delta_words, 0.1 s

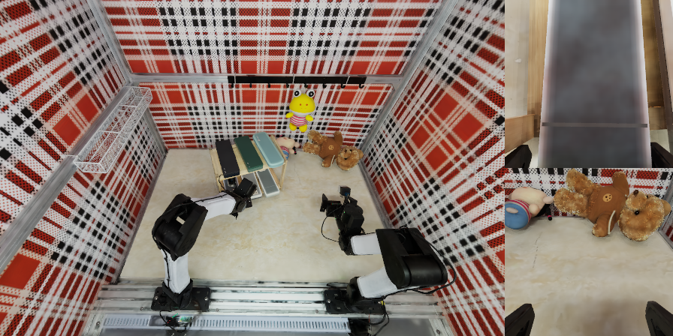R 361 771 477, 8 27 96, 100 -5 -7, 86. L -83 839 494, -17 82 55, 97 3 25, 86. Camera 882, 0 77 64, 100 0 0

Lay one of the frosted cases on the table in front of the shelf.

R right 0 L right 2 up 2 away 4 tipaway 1 tipright 1
